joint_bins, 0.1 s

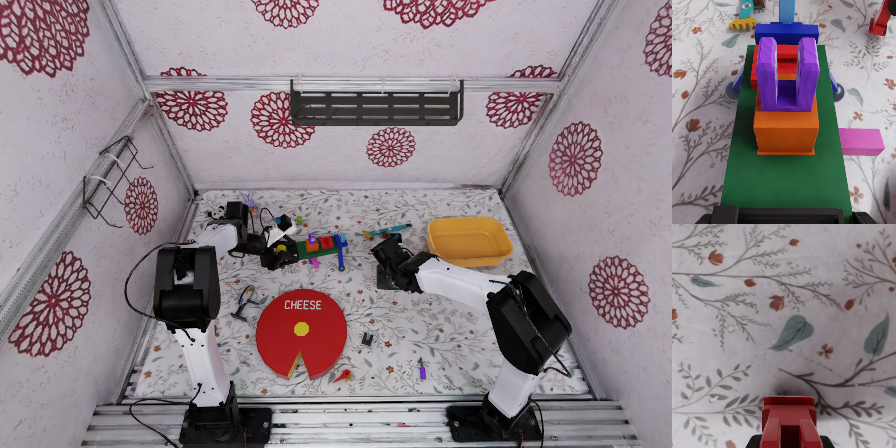R joints 36 103 66 -29 17 35, 356 -106 57, 49 -2 -87, -3 -100 1, 22. L joints 2 117 79 -35 54 64, 425 181 92, 20 -81 -56, -96 -28 5, 60. Camera -129 61 885, 64 -1 -77, -1 -100 0

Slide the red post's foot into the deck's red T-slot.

128 128 128 128 128 128 28 122 131 125 134 128 127 142
